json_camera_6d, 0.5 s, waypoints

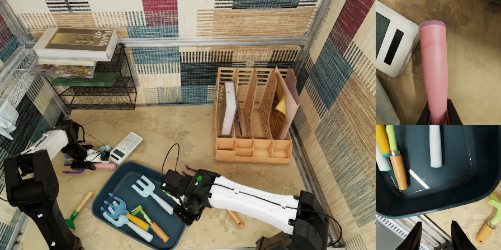R 0 292 756, -13 58 81, 67 -55 50, 39. L -402 174 971, 21 57 79, -5 82 -58, 18. Camera 899, -1 -63 -78
{"right": {"position": [0.000, 0.292, 0.756], "rotation": [-0.730, -0.606, 0.316, 0.671, -0.548, 0.499], "gripper": 0.039}, "left": {"position": [-0.402, 0.174, 0.971], "rotation": [0.977, -0.078, -0.198, -0.052, 0.816, -0.575], "gripper": 0.018}}

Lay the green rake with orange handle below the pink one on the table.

{"right": {"position": [-0.090, 0.330, 0.744], "rotation": [-0.727, -0.614, 0.307, 0.670, -0.537, 0.513], "gripper": 0.040}, "left": {"position": [-0.403, 0.180, 0.974], "rotation": [0.976, -0.084, -0.200, -0.052, 0.805, -0.591], "gripper": 0.040}}
